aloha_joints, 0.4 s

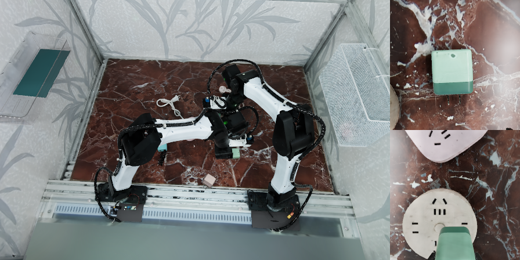R joints 27 110 92 -64 -14 -66, 334 -91 114, 0 26 -97, 100 7 2, 26. L joints -63 116 91 -47 3 23, 195 -109 75, 7 -27 -96, -100 -7 -6, 75. Camera -173 9 922, 47 2 -88, 5 -100 1
[-1.103, 2.033, 1.596, -0.818, 0.058, 0.395, 0.79, 0.476, 1.928, 1.610, -1.125, -0.243, -1.157, 0.28]

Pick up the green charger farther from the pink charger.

[-1.090, 2.051, 1.586, -0.783, 0.109, 0.364, 0.81, 0.468, 1.950, 1.621, -1.133, -0.240, -1.168, 0.00]
